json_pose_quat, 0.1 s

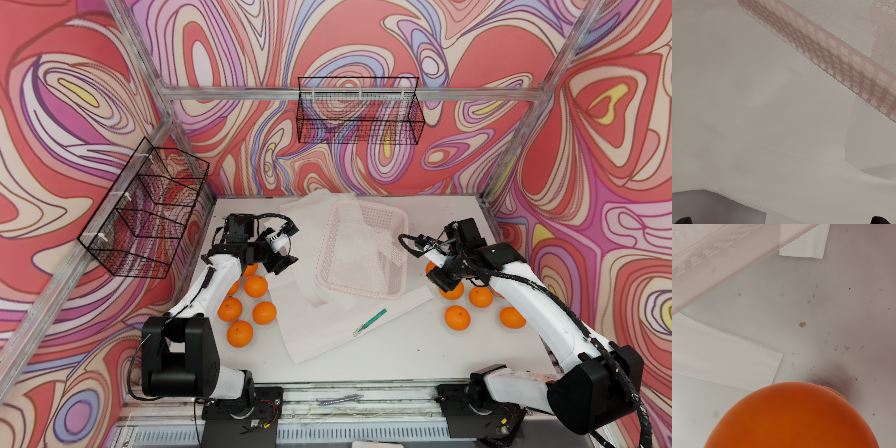R 290 -229 169, 42 8 -90, 68 -69 25, 62. L 370 204 165, 51 -54 -67, -82 -55 -18, 74. Camera -119 65 881, 63 -1 -77, -1 -100 0
{"right": {"position": [0.290, -0.229, 0.169], "rotation": [0.048, 0.893, 0.394, 0.213], "gripper": 0.062}, "left": {"position": [0.370, 0.204, 0.165], "rotation": [0.114, 0.788, -0.462, 0.391], "gripper": 0.074}}

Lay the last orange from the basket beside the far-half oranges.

{"right": {"position": [0.222, -0.278, 0.154], "rotation": [0.006, 0.904, 0.372, 0.211], "gripper": 0.055}, "left": {"position": [0.403, 0.185, 0.182], "rotation": [0.089, 0.641, -0.575, 0.501], "gripper": 0.075}}
